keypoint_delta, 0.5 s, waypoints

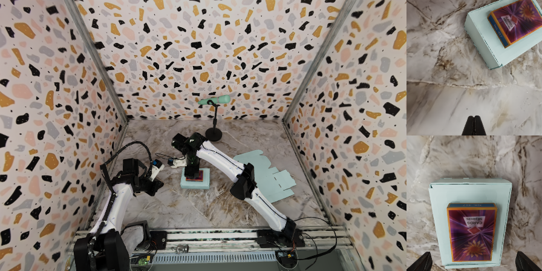R -40 757 414, -5 100 4, 3 -4 100, 80. L -189 769 340, 50 79 35, 80 -28 -52, 0. Camera 868, 2 76 65, 100 -2 0

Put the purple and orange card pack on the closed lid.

R558469488512497486511504495 L500500500
